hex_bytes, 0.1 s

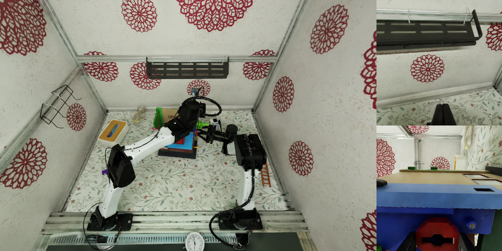R 62 725 557, -96 -2 27, -2 100 0, 42. L 48 533 605, 25 11 96, 97 -4 -25, 0. Camera 879, 0 77 64, 100 0 0

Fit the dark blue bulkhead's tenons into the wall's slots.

800800800800800800FFF8017E980A77078F836FFF
